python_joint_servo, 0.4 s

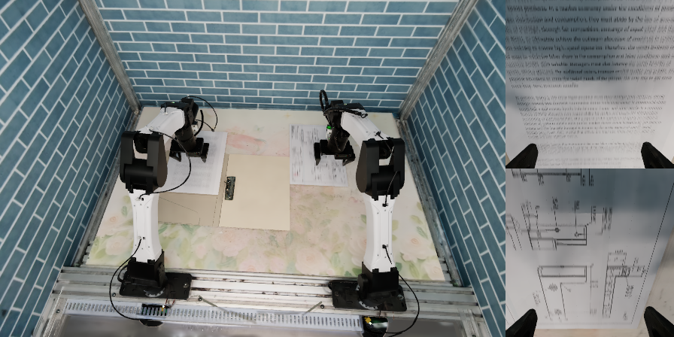R joints 8 136 115 -71 0 7, 449 -239 44, -3 0 -100, 1 -100 0, 91. L joints -5 129 106 -65 0 -4, 438 268 49, 2 1 -100, -1 -100 -1, 88. Camera -181 3 906, 56 4 -82, 5 -100 -1
right.servo_j([0.144, 2.370, 2.014, -1.238, -0.002, 0.124])
right.gripper.move(0.091)
left.servo_j([-0.079, 2.260, 1.843, -1.137, -0.007, -0.075])
left.gripper.move(0.088)

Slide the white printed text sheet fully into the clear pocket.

right.servo_j([0.143, 2.370, 2.017, -1.240, -0.001, 0.124])
right.gripper.move(0.092)
left.servo_j([-0.078, 2.263, 1.859, -1.178, -0.005, -0.065])
